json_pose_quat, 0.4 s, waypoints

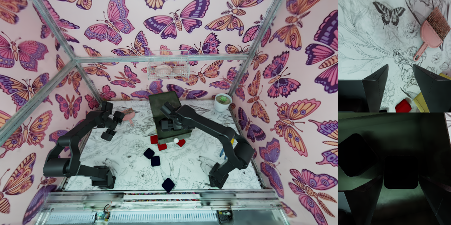R 266 -95 173, 38 0 -92, 6 -100 3, 63. L 307 298 107, 32 -1 -95, 87 -38 30, 45. Camera -133 -50 799, 63 0 -77, -1 -100 -1
{"right": {"position": [0.266, -0.095, 0.173], "rotation": [0.007, 0.980, 0.032, 0.196], "gripper": 0.063}, "left": {"position": [0.307, 0.298, 0.107], "rotation": [0.096, 0.821, 0.548, 0.132], "gripper": 0.045}}

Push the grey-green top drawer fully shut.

{"right": {"position": [0.259, -0.095, 0.237], "rotation": [-0.005, 0.979, 0.034, 0.202]}, "left": {"rotation": [0.096, 0.820, 0.548, 0.132]}}
